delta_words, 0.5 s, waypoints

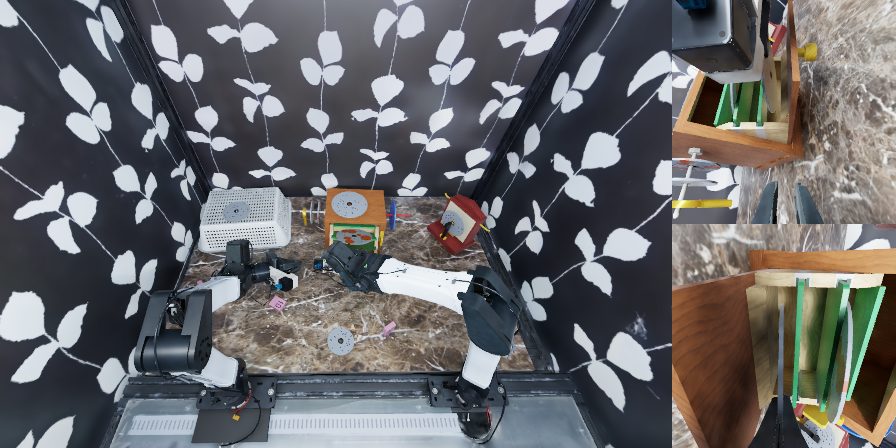R 63 715 459, 4 66 75, 4 -75 66, 3. L -112 730 440, 86 33 40, -4 81 -59, 13. Camera 856, 1 77 64, 100 -1 0

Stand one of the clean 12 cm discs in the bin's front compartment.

R left 1 down 11 away 12 tipnear 1 ccw 2 tipleft 1 close 3 L right 0 tipaway 0 close 1
